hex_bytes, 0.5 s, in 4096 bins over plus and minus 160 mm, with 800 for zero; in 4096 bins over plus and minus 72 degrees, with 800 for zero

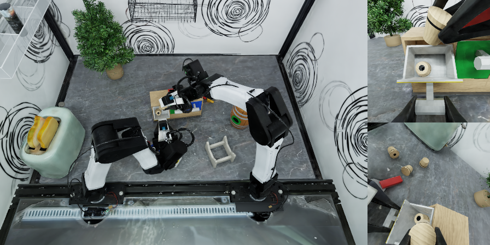R -65 735 513, -81 59 -4, -37 -45 82, 28. L -77 822 473, -17 19 97, 98 -2 17, 33. Camera 881, 1 86 51, 100 -1 0

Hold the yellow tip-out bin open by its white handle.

7E77CF81C8137FD8158E57FA7F58108027FB7FBB77
